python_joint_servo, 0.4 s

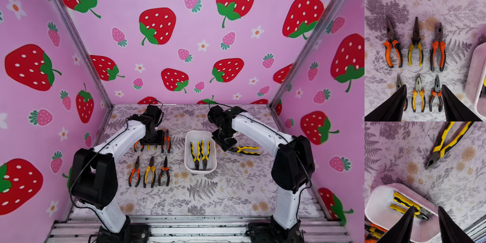R joints 29 115 99 -73 8 86, 354 -137 116, 9 -10 -99, -84 -54 -2, 49. L joints -17 102 80 -52 -5 -16, 376 204 120, 26 0 -97, -1 -100 0, 65. Camera -49 63 797, 64 0 -77, -1 -100 -1
right.servo_j([0.513, 2.011, 1.721, -1.274, 0.142, 1.502])
right.gripper.move(0.049)
left.servo_j([-0.300, 1.775, 1.397, -0.911, -0.083, -0.283])
left.gripper.move(0.065)

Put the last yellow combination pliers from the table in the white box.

right.servo_j([0.370, 2.067, 1.804, -1.371, 0.107, 1.910])
right.gripper.move(0.050)
left.gripper.move(0.066)
